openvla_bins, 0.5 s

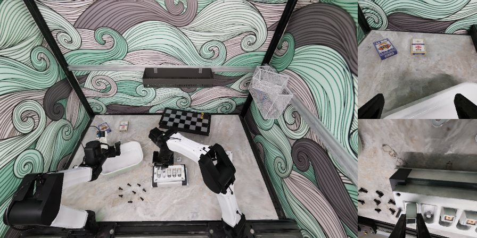R -96 252 818, -26 74 62, 97 17 19, 14. L -382 141 888, -2 -35 94, 100 -6 0, 91. Camera 854, 1 -69 -72

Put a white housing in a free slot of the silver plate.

127 134 131 128 128 128 0 128 128 128 128 128 128 255
